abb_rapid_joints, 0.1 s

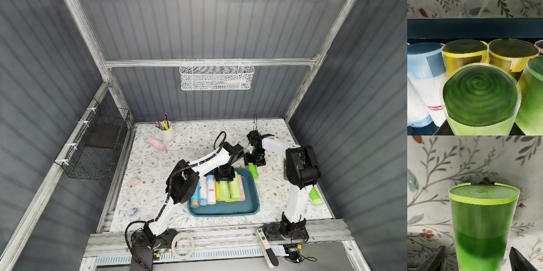R joints 12 114 78 -53 0 14, 354 -227 27, 0 1 -100, -4 -100 -1, 72. L joints -53 128 111 -79 7 -51, 235 -34 78, -17 0 -99, -1 -100 0, 38. Camera -124 90 908, 63 -4 -77, -6 -100 0
T_ROB_R: MoveAbsJ [11.9,114.0,77.5,-52.7,-0.1,14.1], vmax, fine, tool0;
T_ROB_R: g_MoveTo 71.6;
T_ROB_L: MoveAbsJ [-53.0,128.4,110.8,-78.6,7.2,-51.2], vmax, fine, tool0;
T_ROB_L: g_MoveTo 38.3;

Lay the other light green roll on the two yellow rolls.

T_ROB_R: g_MoveTo 72.0;
T_ROB_L: MoveAbsJ [-53.0,128.5,111.1,-79.0,7.5,-51.1], vmax, fine, tool0;
T_ROB_L: g_MoveTo 51.5;
